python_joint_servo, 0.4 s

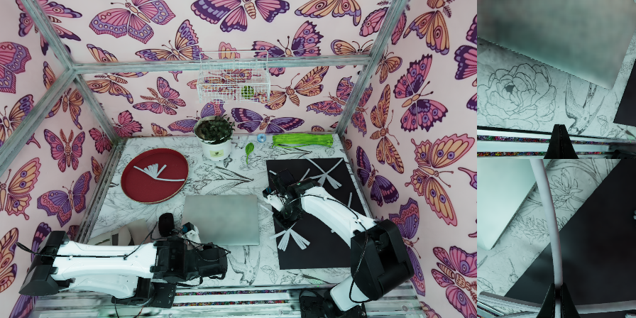R joints 29 92 64 -57 -2 -16, 255 -153 77, 5 8 -100, 71 -70 -2, 4. L joints -80 67 46 -54 -23 -106, 105 91 109, 41 -18 -89, 41 -84 36, 0. Camera -102 -29 881, 62 6 -78, 8 -100 -2
right.servo_j([0.513, 1.610, 1.116, -0.990, -0.032, -0.271])
right.gripper.move(0.004)
left.servo_j([-1.390, 1.169, 0.807, -0.941, -0.395, -1.847])
left.gripper.move(0.000)

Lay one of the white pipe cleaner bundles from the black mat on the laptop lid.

right.servo_j([0.666, 1.795, 1.303, -0.990, -0.001, -0.043])
right.gripper.move(0.000)
